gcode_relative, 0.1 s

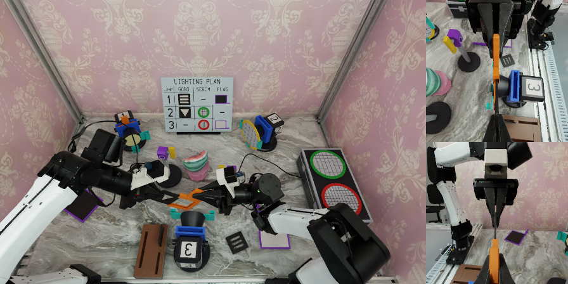R 199 -6 257, -6 99 12, 100 6 0, 8. L 192 94 266, 4 -73 -68, -100 -7 1, 2. Camera -127 -39 879, 63 -1 -77, -1 -100 1

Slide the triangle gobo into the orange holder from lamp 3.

T1 G91 G1 X0.0 Y0.0 Z0.0 A0.0 B0.0 C0.0 S0.0
T2 G91 G1 X0.5 Y-0.7 Z-1.0 A-0.7 B0.0 C0.0 S0.0
